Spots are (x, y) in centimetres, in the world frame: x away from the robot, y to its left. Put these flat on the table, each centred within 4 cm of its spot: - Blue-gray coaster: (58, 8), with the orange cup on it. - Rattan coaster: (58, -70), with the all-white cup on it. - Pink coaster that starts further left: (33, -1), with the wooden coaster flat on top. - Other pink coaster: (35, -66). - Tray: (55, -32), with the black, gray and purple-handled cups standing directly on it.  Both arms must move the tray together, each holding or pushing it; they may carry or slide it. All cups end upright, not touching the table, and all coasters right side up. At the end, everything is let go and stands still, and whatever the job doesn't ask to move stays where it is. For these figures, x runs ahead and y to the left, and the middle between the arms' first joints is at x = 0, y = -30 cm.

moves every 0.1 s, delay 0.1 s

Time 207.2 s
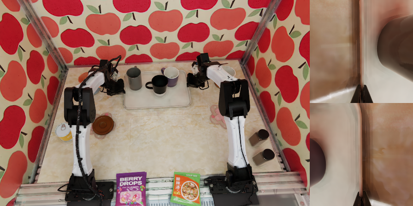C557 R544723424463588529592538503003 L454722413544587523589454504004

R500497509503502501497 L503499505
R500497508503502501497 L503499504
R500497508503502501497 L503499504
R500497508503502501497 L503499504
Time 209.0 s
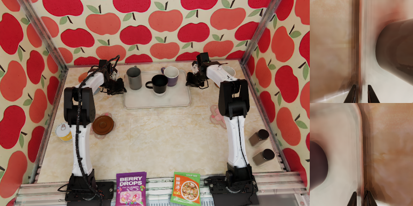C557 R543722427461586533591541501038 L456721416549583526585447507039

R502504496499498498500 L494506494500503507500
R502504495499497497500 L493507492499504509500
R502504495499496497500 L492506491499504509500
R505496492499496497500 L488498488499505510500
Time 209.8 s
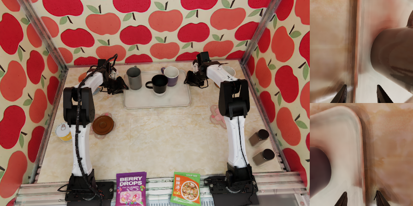C557 R544721424463587532591540498039 L454719415550582526583445511040

R511453458508496489500 L483457456511504523500
R508458460510496488500 L486467461512504525500
R504466461513496486500 L489479466513503526500
R499473462514495484500 L490487467513502527500
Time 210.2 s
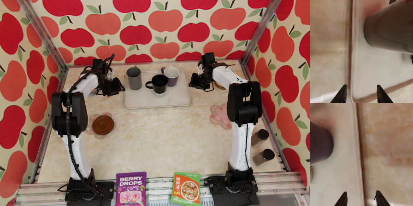C557 R548710412470588537594533497039 L453707404542584534588453507040

R498478463513496485500 L487491468512501527500
R499477465514497484500 L486487470514500527500
R502477465515498484500 L485483472516499528500
R503480467514499484500 L485485473514499527500
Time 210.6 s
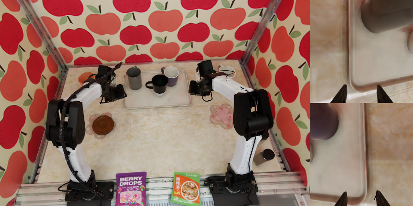C557 R547708398480588544598521501039 L455707393530586541594465505040

R502481468513499485500 L486485473514499527500
R503483473512499487500 L484487475513498526500
R505486474511499488500 L482489473512497525500
R505487477509499489500 L481489477511497524500
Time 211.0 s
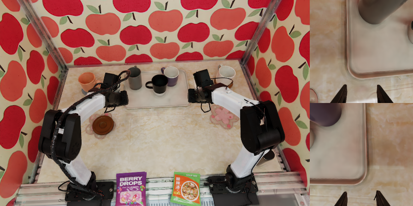C557 R546705388489585552599511503039 L458705385519585549597477503040

R506489485507499491500 L479489485509498521500
R505490488506499493500 L479490487507498519500
R506491488505499493500 L479491486506499519500
R505492485504498494500 L480492483506499519500
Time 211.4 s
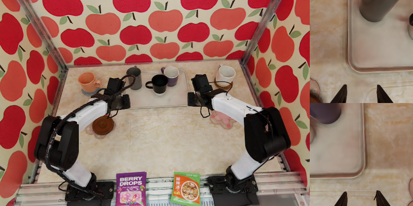C557 R546704385494582556600506502039 L458703383512583554598483505040

R504491485504498494500 L482492482505500518500
R504492486504498494500 L482491484505500518500
R504493486504498494500 L480492484505500518500
R504494486503497494500 L480492484505500518500
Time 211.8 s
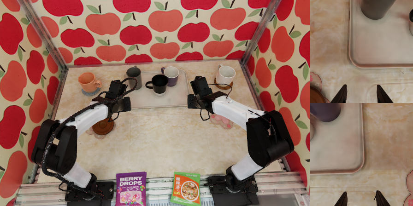C557 R546703382496581558600505501039 L459703380509582556599486504040

R504493488503497495500 L480493486505500517500
R505493491503497495500 L480492489504500516500
R505494492502497495500 L479493491503500516500
R505495493502497495500 L479493492503500515500
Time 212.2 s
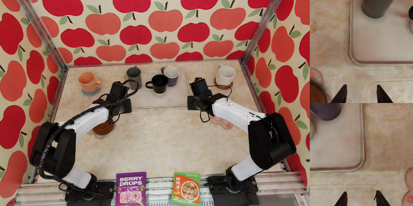C557 R546702381496581559600504501039 L459703378508582557599487505040

R504496493502497496500 L480493492503501515500
R504496493502497496500 L480493492503501515500
R504496493501497496500 L480493492503501515500
R504495493501497496500 L480493492503501515500
R504495493501497496500 L480493491503501515500
R504495493501497496500 L480494491503501515500
R504495493502497495500 L481495493502501515500
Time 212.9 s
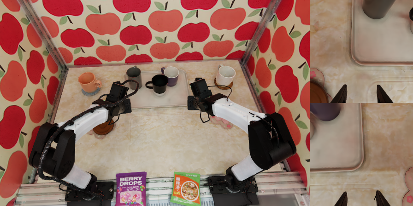C557 R546702381497581559600504500039 L458701378507581558599488506040

R504495493501496495500 L482498493501501515500
R504497493501496496500 L483499493501501514500
R504498493500497496500 L483499493500502514500
R504499493500497496500 L483499493500502514500
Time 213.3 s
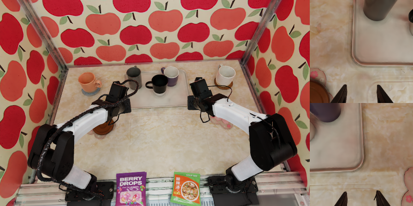C557 R546702381497580560600503501039 L458701378506581559599488506040

R504498494500497496500 L483499493500502514500
R504498494500497496500 L483499493500502514500
R504498494500497496500 L483499493501502514500
R504498494500497496500 L484499493501502514500
R504498494500497496500 L485499494501501513500
R504499494500497496500 L486499495501501512500
R503501494500497497500 L486499495500501511500
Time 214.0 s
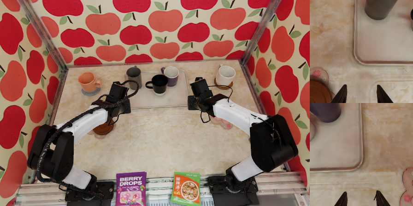C557 R546700381497580561600502502039 L457701377504581559599491505040

R501502496499498498500 L486499495500501511500
R500502498 L487499496501501511500
R500501499 L487498496501501510500
L487498497501501510500
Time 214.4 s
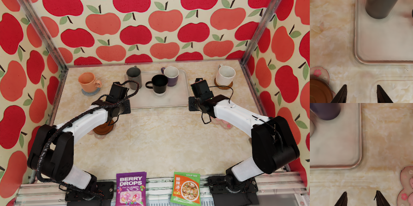C557 R547701380498580560600501503039 L457701377504581558599492506040

L487498497501501510500
L487498497501501510500
L488498496501501510500
L488498496501501510500
L489498497501501509500
L490499497501501508500
L490499497501501508500
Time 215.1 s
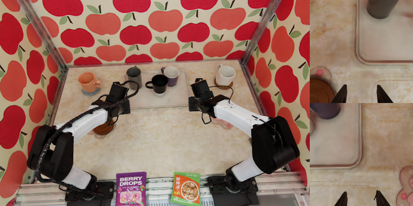C557 R547701380498580560600500503039 L456701377502581558600494505040

L490499497501501508500
L490499497501501508500
L490499497501500508500
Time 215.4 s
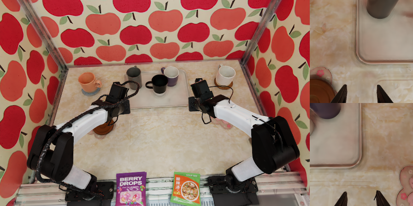C557 R547701379498580560600500504039 L456701377502581558600494505040

done
